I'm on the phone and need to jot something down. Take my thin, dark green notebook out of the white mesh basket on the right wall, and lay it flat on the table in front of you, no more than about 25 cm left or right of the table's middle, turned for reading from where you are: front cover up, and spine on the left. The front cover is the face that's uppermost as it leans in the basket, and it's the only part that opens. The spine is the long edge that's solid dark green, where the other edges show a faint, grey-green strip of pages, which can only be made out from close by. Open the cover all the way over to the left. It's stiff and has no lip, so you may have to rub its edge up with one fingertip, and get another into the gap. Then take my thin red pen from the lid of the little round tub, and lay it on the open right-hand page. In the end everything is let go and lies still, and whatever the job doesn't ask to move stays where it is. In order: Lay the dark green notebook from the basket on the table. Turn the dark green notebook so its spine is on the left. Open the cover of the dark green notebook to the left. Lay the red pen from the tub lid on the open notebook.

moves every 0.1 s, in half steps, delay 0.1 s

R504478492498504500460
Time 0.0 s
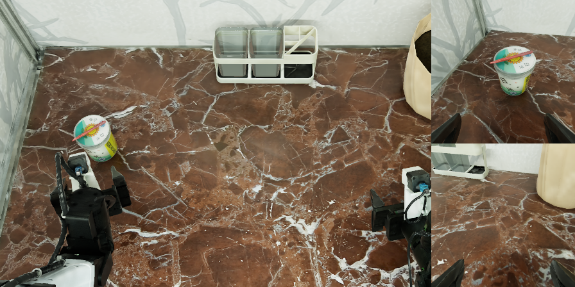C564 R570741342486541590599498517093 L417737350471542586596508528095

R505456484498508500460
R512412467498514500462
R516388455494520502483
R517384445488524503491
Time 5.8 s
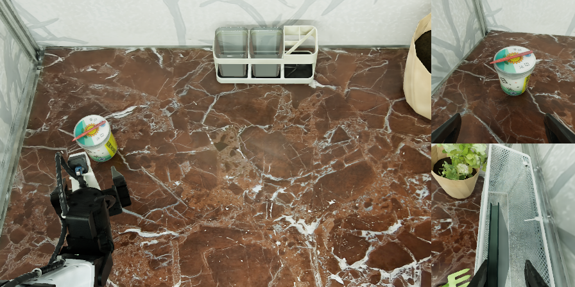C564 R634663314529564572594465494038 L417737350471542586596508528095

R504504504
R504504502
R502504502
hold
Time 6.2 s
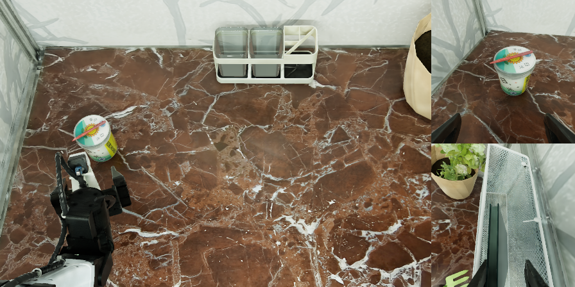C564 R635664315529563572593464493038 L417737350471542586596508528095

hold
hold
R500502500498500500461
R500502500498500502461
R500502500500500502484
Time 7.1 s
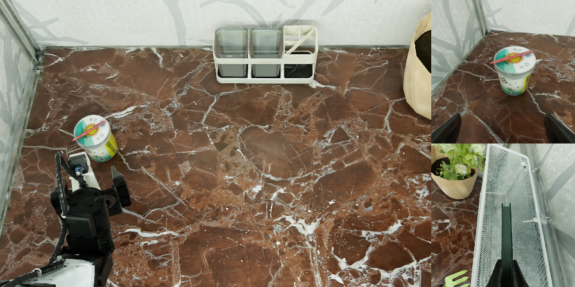C564 R635664315529563572593464494010 L417737350471542586596508528095

R444394497500500470490
R424370496504498458490
R413370493503498452490
R397394490501496446490
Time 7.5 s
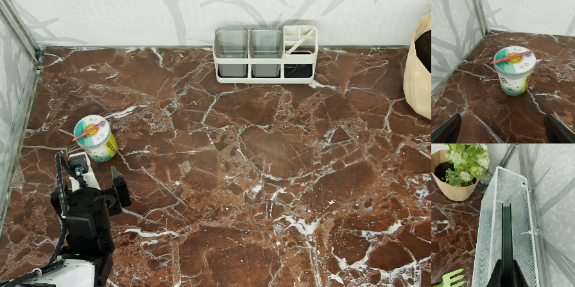C564 R625650318535560572587451497010 L417737350471542586596508528095

R387410486501496440490
R379436487503494438490
R369446485509492437490
R365482493511488447490
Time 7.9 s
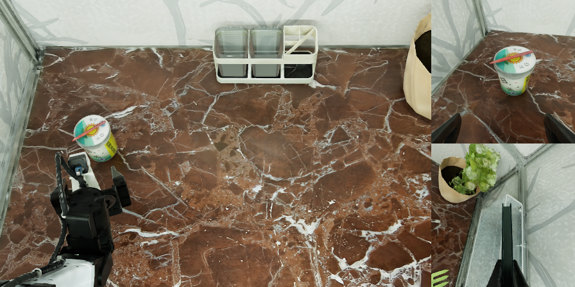C564 R603639320545548575568427506010 L417737350471542586596508528095

R370516507510488457490
R377550523510488471490
R388562532515494481490
R401554530523498487490
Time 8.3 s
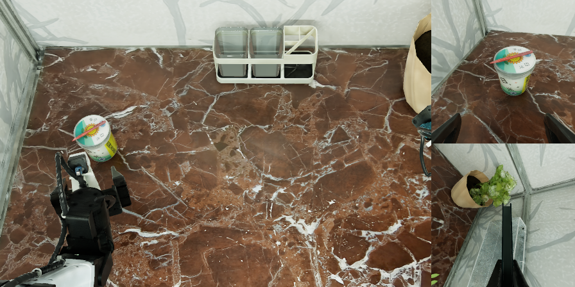C564 R576648323540542582546414521010 L417737350471542586596508528095

R409536525532500492490
R411530525534500498490
R409536527532502500490
R408548531528504500490
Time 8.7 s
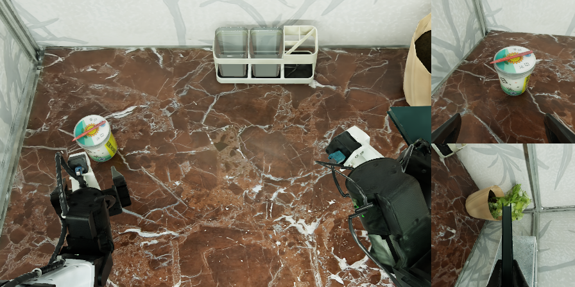C564 R556665328536537586536410524010 L417737350471542586596508528095

R406564535524504499490
R408572535524506501490
R412574533524506503490
R416574531524510507490
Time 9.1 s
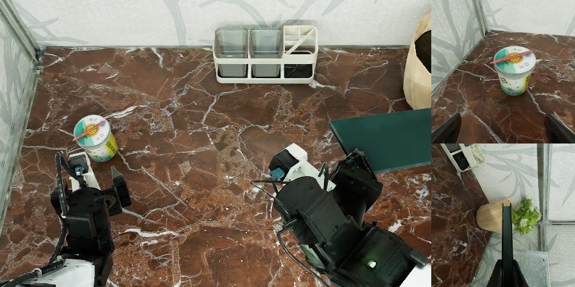C564 R539683333533533588530408523010 L417737350471542586596508528095

R418578531522512507490
R420582531522514507490
R421588528520514507490
R423588526520514507490
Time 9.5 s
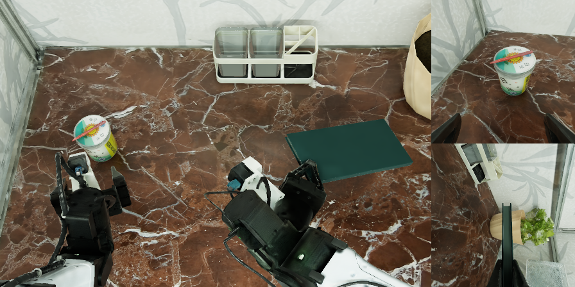C564 R523704338534531589529407522010 L417737350471542586596508528095

R423584528520514507490
R431568528523514509490
R441558525525514509490
R467546516523514509490
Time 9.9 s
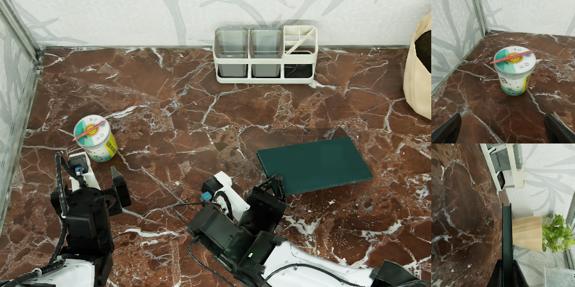C564 R511727341536531588528407521010 L417737350471542586596508528095

R484540509520514507490
R496524504518514505490
R500514504518512503490
R498504504516508503490
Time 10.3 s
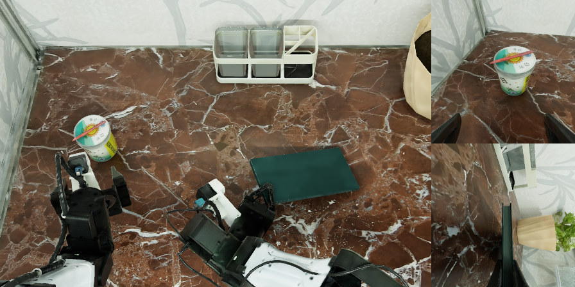C564 R508739342539529588531406517010 L417737350471542586596508528095

R498506504512506501490
R500504502508504500490
R500502500506502500490
hold
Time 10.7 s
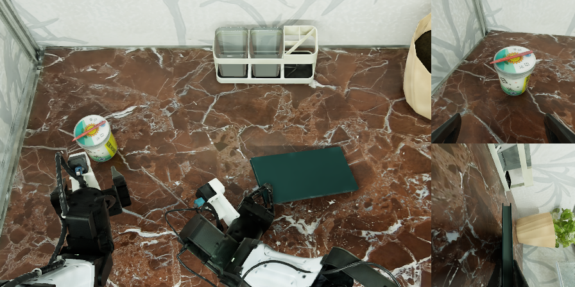C564 R508740343541525588532406511010 L417737350471542586596508528095

hold
hold
hold
R506516500497502514530
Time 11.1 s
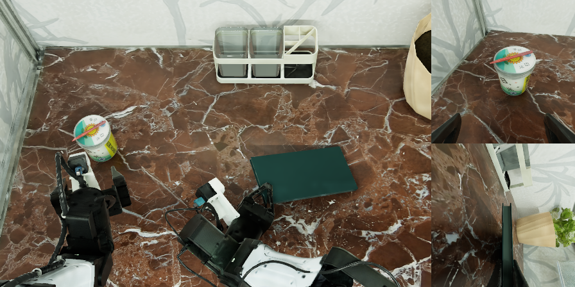C564 R508740343541524588533406510010 L417737350471542586596508528095

R512532501492502531530
R514546501486502543523
R512548501485502549500
R506540504485504553500
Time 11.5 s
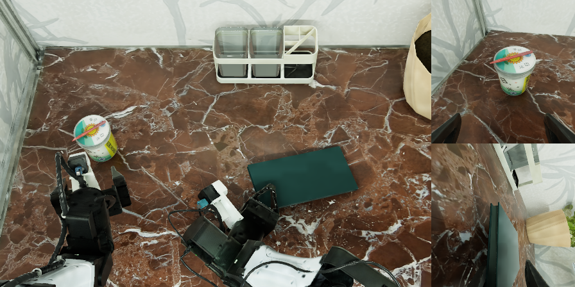C564 R508745342537532587545412514039 L417737350471542586596508528095

R498530502487504555500
R480514497490502545500
R468500494494502534500
R454484493496500528500
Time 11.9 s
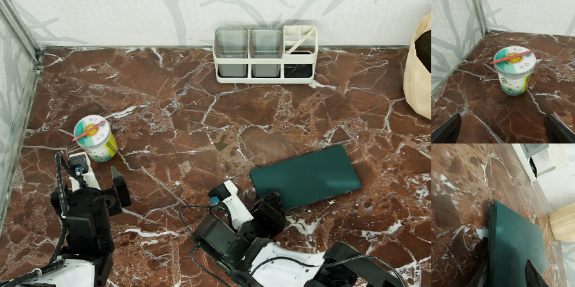C564 R509753342531544584561423518039 L417737350471542586596508528095

R443478491493496524500
R451464491493492524500
R465452492491490527500
R484452495491490525500
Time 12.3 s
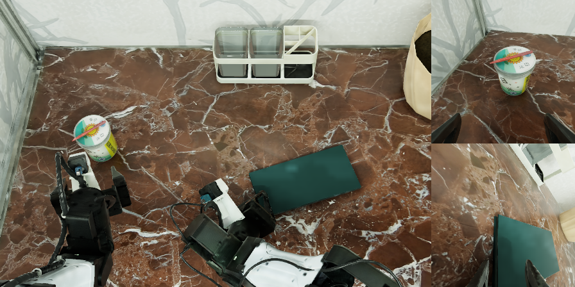C564 R502751341524549584569431520039 L417737350471542586596508528095

R488444497493492522500
R490452497495494518500
R494464498495494514500
R498476500494496508500
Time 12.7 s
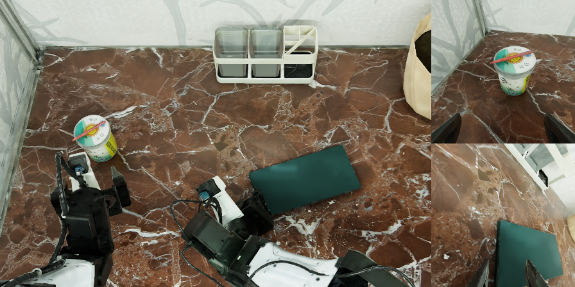C564 R499747340516553583574438525039 L417737350471542586596508528095

R502478500496498506500
R502474502498500506500
R502474502
R502474502
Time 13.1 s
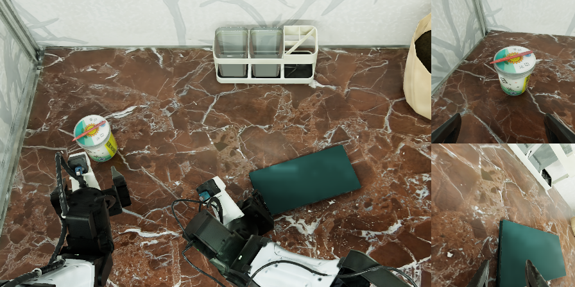C564 R499747340515554583575439527039 L417737350471542586596508528095

R502476502
R502482502
R502494500
hold
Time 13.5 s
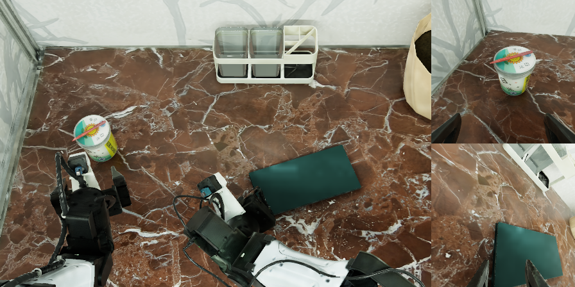C564 R499744341513555583576441527039 L417737350471542586596508528095

hold
hold
hold
R511498511492502506460 L515492487494506498460
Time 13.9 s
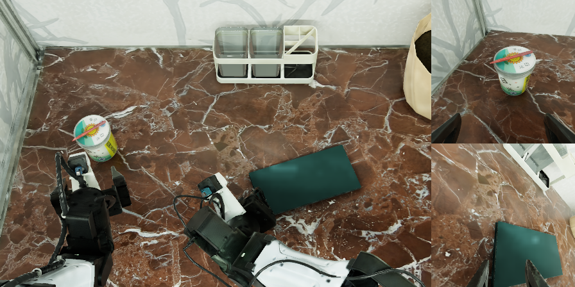C564 R499744340514555582576441527039 L417737350471542586596508528095

R521496523485506511460 L533482472488514497460
R542488544471512522482 L561464449478526493460
R555476557462516532500 L586452429469536492460
R559474561454518539500 L601460414459542490460
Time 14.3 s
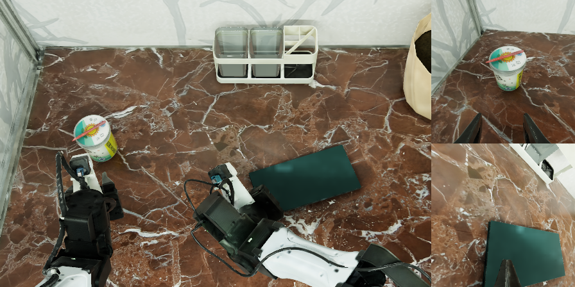C564 R505744345515563576581448528000 L422731346477546586597508521037

R561482555448516541500 L605470408451542491473
R555500545442514539500 L611492410445538489490
R554518535438510540500 L615506409441532487500
R552538533436510538500 L620522421443520483500
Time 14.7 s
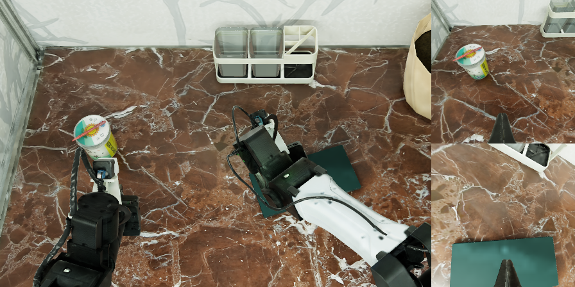C564 R517736360507579561593473524000 L441722335500559581600504497000

R554566527432510536500 L620526433447508481500
R553584523428508536500 L622538453453494481500
R553582519428508538500 L618538469457484478500
R534568506440504531500 L615538488465474478500
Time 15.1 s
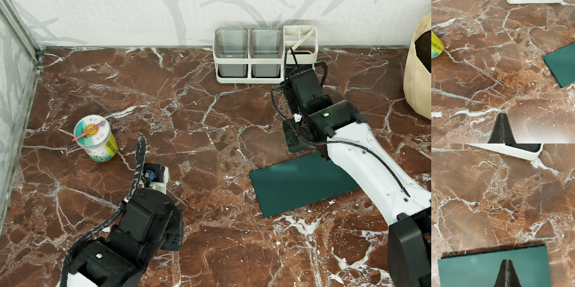C564 R529738372495592540598498517000 L463726327514577562599493486000

R517556489451500523500 L612534502471466478500
R502548470461496514500 L615536510475464475500
R486542467469494512500 L617536514477462475500
R488540473474494507500 L617536516477462475500
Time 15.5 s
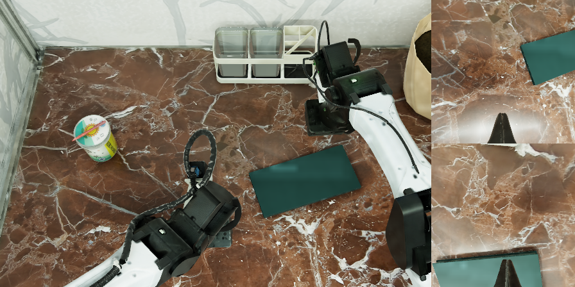C564 R536741376485596524599512511000 L484734326516586549598482498000

R495540480480496505500 L623536515477462475500
R495540484484496503500 L625538511475464475500
R497538484486496501500 L623542507473466475500
R497538488488496501500 L600538502475470481500
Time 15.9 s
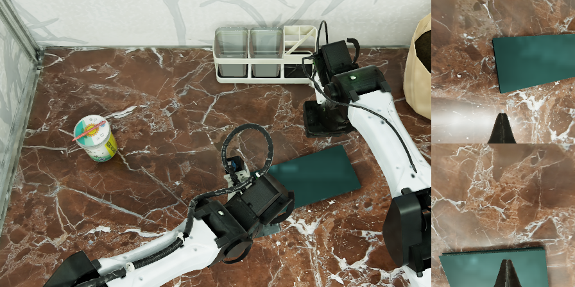C564 R534742374483597519598515511000 L504741330519589542595472516000

R495536490490496501500 L578532500477474485500
R496536492490496501500 L542518494484482493500
R496532492492496500500 L516510491490490497500
R498520494494496500500 L499506490492494500500
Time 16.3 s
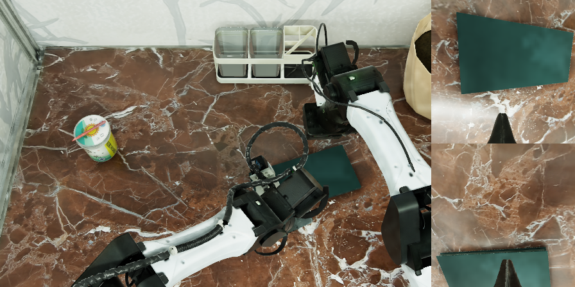C564 R534745373482597516598516511000 L517745331523590537589466529000

R500506498 L497504490494496502500
L498504492
L498504492
L500502494
